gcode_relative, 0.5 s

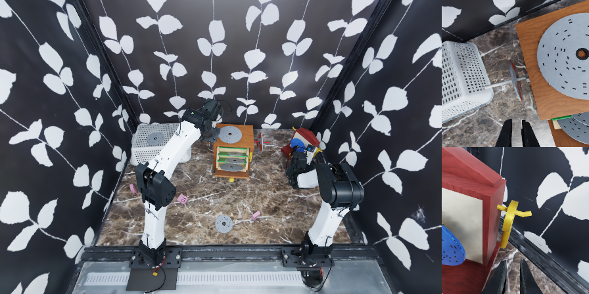R 421 -431 102, 60 -76 -24, -73 -64 21, 17. L 447 102 256, 54 -4 -84, -30 -94 -15, 12. Camera -122 56 856, 64 -1 -77, -1 -100 1

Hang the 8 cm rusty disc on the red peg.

T1 G91 G1 X0.0 Y0.0 Z0.0 A0.0 B0.0 C0.0 S15.5
T2 G91 G1 X12.6 Y13.8 Z-4.0 A-3.5 B1.3 C6.8 S11.2
